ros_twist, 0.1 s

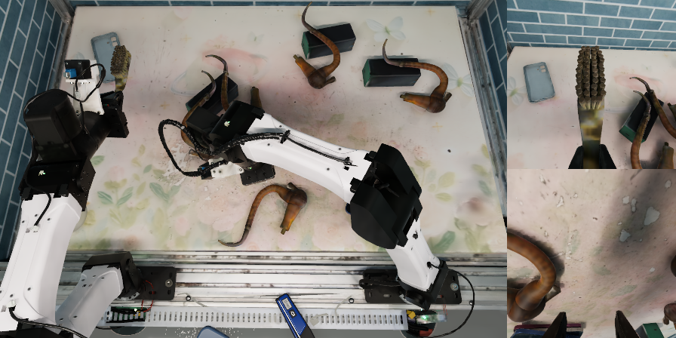R 251 18 88, 20 -22 -96, 96 24 14, 39. L 341 307 215, 88 -11 -46, -7 -99 10, 14. Camera -30 22 843, 34 2 -94, 1 -100 -1

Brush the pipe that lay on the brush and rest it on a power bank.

right_twist: {linear: {x: -0.027, y: 0.002, z: 0.008}, angular: {x: -0.05, y: 0.06, z: 0.06}}
right_gripper: {position: 0.040}
left_twist: {linear: {x: 0.000, y: 0.000, z: 0.000}, angular: {x: 0.00, y: 0.00, z: 0.00}}
left_gripper: {position: 0.000}
